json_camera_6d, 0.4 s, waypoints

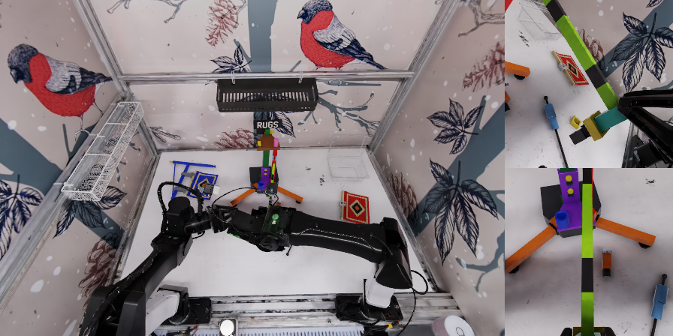R 54 138 735, 10 -20 97, 99 11 -8, 16. L -52 146 747, 93 -19 31, 33 4 -94, 44. Camera 876, -1 -65 -76
{"right": {"position": [0.054, 0.138, 0.735], "rotation": [0.085, -0.973, -0.213, 0.991, 0.105, -0.084], "gripper": 0.016}, "left": {"position": [-0.052, 0.146, 0.747], "rotation": [-0.165, -0.981, -0.101, 0.328, 0.042, -0.944], "gripper": 0.044}}

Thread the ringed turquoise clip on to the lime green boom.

{"right": {"position": [0.054, 0.131, 0.738], "rotation": [0.099, -0.973, -0.208, 0.990, 0.117, -0.078], "gripper": 0.001}, "left": {"position": [-0.052, 0.146, 0.747], "rotation": [-0.154, -0.982, -0.110, 0.327, 0.054, -0.943], "gripper": 0.045}}
